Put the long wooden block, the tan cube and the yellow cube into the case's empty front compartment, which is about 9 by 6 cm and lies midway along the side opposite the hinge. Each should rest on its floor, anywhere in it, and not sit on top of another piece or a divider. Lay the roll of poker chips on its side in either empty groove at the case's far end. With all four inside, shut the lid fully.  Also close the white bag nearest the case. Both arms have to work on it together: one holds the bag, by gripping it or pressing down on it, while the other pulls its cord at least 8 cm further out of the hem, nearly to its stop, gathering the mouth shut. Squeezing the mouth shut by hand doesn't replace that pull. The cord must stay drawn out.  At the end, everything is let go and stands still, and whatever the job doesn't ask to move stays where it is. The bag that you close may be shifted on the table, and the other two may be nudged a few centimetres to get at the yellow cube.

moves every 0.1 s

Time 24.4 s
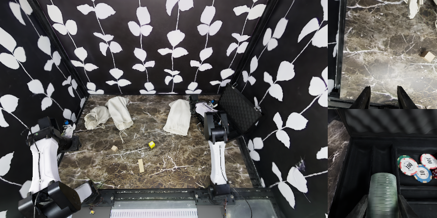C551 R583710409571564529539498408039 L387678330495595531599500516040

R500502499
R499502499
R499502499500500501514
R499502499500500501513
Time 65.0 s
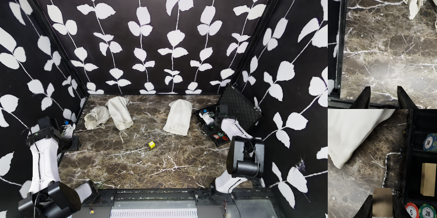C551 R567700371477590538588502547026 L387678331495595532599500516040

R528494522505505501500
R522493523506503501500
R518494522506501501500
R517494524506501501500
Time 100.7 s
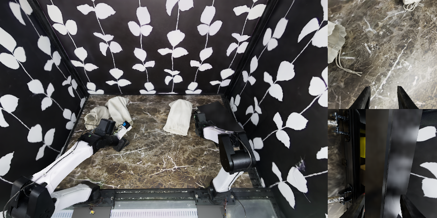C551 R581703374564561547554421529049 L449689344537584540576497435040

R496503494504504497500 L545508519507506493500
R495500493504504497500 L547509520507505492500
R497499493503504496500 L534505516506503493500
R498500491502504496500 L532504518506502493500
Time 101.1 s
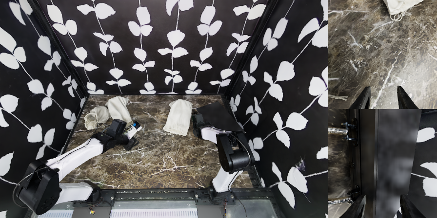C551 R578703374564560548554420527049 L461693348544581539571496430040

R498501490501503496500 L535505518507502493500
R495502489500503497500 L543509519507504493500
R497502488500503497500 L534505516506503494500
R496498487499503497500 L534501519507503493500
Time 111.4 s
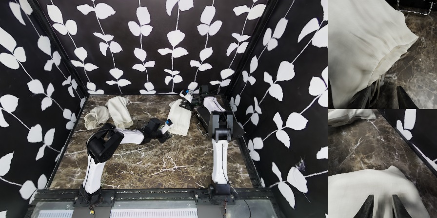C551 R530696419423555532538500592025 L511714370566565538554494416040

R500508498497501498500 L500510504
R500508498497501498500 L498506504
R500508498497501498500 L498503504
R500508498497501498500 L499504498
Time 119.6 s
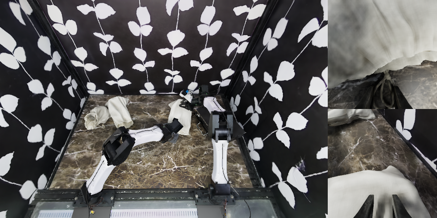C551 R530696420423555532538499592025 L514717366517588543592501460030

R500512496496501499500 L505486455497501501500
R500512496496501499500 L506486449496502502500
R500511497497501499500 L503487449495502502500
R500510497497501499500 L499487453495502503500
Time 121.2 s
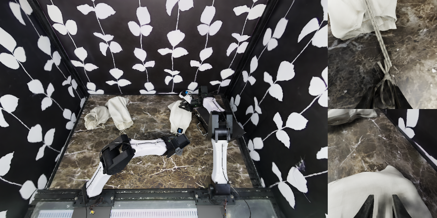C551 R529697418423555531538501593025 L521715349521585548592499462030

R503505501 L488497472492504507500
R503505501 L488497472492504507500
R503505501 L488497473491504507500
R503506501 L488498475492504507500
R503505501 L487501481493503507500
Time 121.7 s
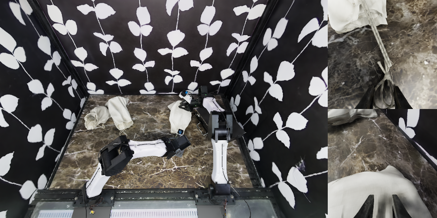C551 R528697418422555530537502593025 L521714345522586545592498460030

R504505502 L486503486494502507500
R504506502 L487505491495502506500
R505506502 L490505492496502505500
R505506503500502498500 L492505493497502504500
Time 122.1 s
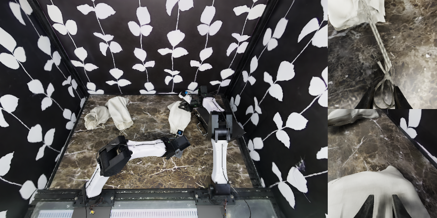C551 R528697417422555529537503593025 L519713343519588543592500460030

R506506503500502497500 L494505495497501504500
R506506504500502497500 L496505496498501503500
R507506504500503497500 L498505497
R507505505501503497500 L499505498
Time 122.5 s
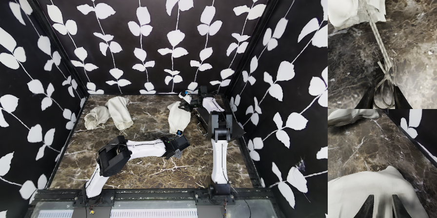C551 R528697417422555529537504593025 L518713343518589542592501460030

R507505505501502497500 L499505498
R507506504500503497500 L499505498
R507506505500503497500 L499505498
R507506505500503497500 L500505498
R507506505500503497500 L500505498
R507506505500503497500 L500505498
R507506505500503497500 L500504498
R507505505500503497500 L500504498
R507505505500503497500 L500505498
R507506505500502497500 L500504500
R507506505501503497500 L500504501
R506490504501503497500 L500504501499501501520
R505476503501503497500 L500505501499501501520
R504469503501503497500 L503501507502499500512
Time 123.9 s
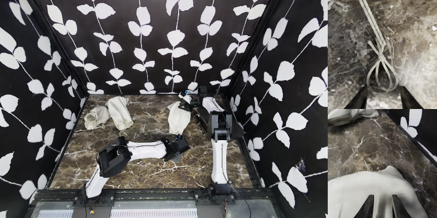C551 R528697417423557529537504593025 L516717334514594531589502454049

R513454499501502498500 L509471521508496495500
R520439496503501500500 L512445526511494493500
R529428492505500502500 L516423520512494492500
R525434495509499504500 L515431522513494491500
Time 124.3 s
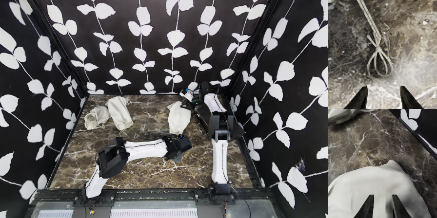C551 R533693415427564525540510591025 L516709333513595529588502453049

R529429493510499505500 L513425516513493491500
R517435494512498505500 L508448518512493493500
R508434499515497505500 L507463522512492494500
R501440501515497506500 L506474526512492493500
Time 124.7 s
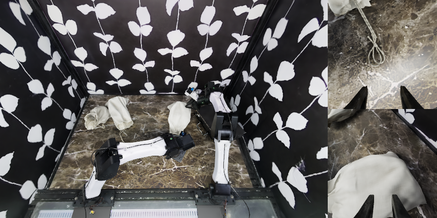C551 R539691412428565523542514590025 L517699330513595528587503452049

R499440504516497506500 L508476529512492492500
R499439506517497506500 L511475530513492491500
R499438507518497506500 L513475531513492490500
R497442505516497506500 L513477528513493490500
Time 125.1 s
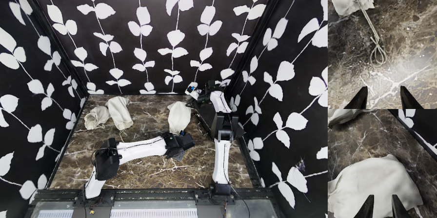C551 R539688413428564524541511591025 L517697330512595530588503453049

R497452503513498505500 L511481523511495491500
R498466502509499504500 L508486519509496494500
R499483501505499503500 L506492513506498496500
R500497501 L504497506503499498500
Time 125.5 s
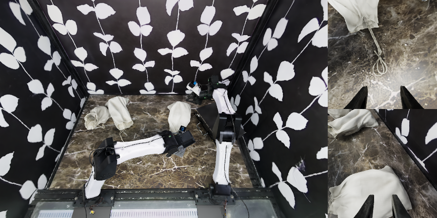C551 R538674413424557530538502592025 L519692336517590539590501457049

R500505502 L502501502
R501506502 L501502499
R500506501 L500502498
R500506501 L499503498
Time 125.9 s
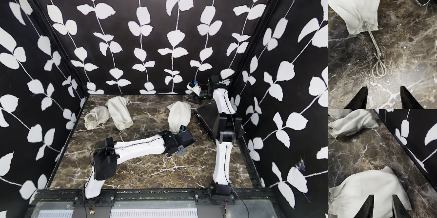C551 R538674413424557530538502592025 L520692337518590540591501458049

R500506501 L499503498
R500506501 L499503498
R500506500 L499503498
R500506500 L499503498
R500506500 L499502498
R500506500 L499502498
R500506500 L499502499
R500505500 L499502499
R501504500 L499502499
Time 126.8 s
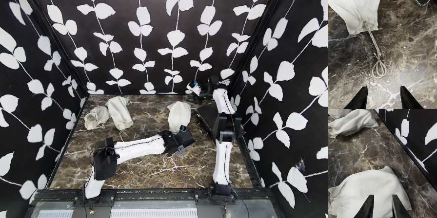C551 R538675414424557530538502592025 L520692337518590540591501458049

R501503500 L499502499
L499502499
L499502499
hold
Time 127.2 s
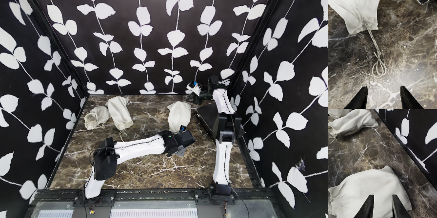C551 R538675414424557530538503592025 L520692336518590540591501457049

hold
hold
hold
hold
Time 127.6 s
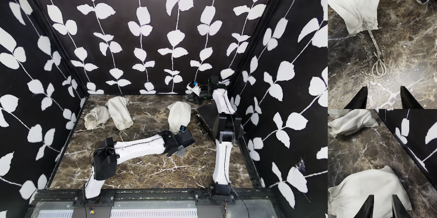C551 R538675414424557530538502592025 L520692336518590540590501457049

done
